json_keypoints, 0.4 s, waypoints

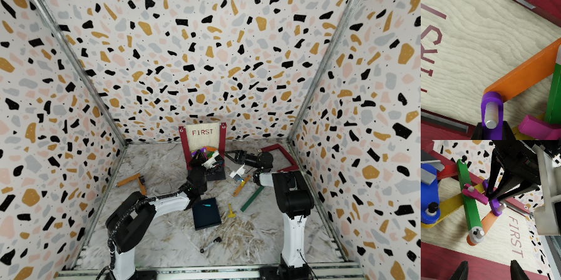R 463 -102 220, 25 96 15, -55 2 84, 39. L 467 28 231, 100 4 2, 3 -44 -90, 16. Camera -43 -27 865, 68 0 -73, -2 -100 -2
{"right": {"points": [432.8, -216.9, 202.3, 479.7, -102.7, 195.1, 447.1, -101.7, 244.7]}, "left": {"points": [346.8, 23.9, 228.2, 467.3, 20.5, 214.3, 466.1, 36.1, 246.7]}}

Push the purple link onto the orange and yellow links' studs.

{"right": {"points": [432.9, -217.0, 201.6, 479.6, -102.7, 193.9, 447.0, -101.6, 243.8]}, "left": {"points": [337.8, 23.3, 219.1, 458.2, 22.4, 220.2, 456.4, 31.0, 238.3]}}
